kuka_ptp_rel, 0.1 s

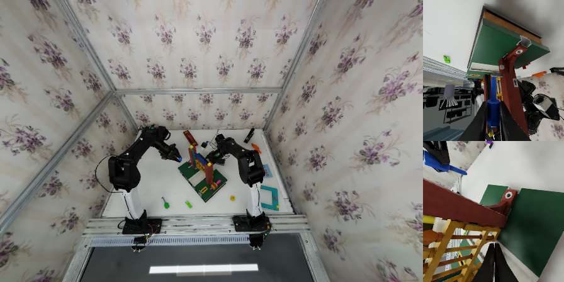R joints 20 121 91 -54 -55 -34, 340 -32 105, -22 80 -56, 76 -22 -61, 0. L joints -12 114 103 -85 43 -75, 325 118 179, -20 -65 -73, 92 -39 9, 16. Camera -128 -71 883, 65 -1 -76, -2 -100 0

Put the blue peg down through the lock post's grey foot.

L: PTP_REL {A1 -0.13, A2 2.70, A3 1.74, A4 0.13, A5 1.96, A6 -0.43}
L: GRIP(0.0)
